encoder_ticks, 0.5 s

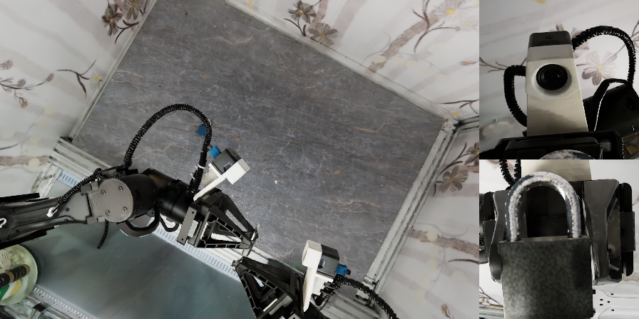R joints 50 53 84 -35 -26 73, 111 -52 499, 23 97 -6, 23 -11 -97, 15. L joints -48 67 74 7 37 -84, 154 -29 509, 6 -98 18, -30 15 94, 31. Camera 234 31 920, 5 2 -100, 48 -87 1
2618,2645,3002,1655,1755,2883,15,1502,2807,2895,2127,2464,1096,31

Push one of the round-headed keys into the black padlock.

2640,2634,2989,1663,1780,2883,0,1505,2807,2897,2125,2474,1094,19
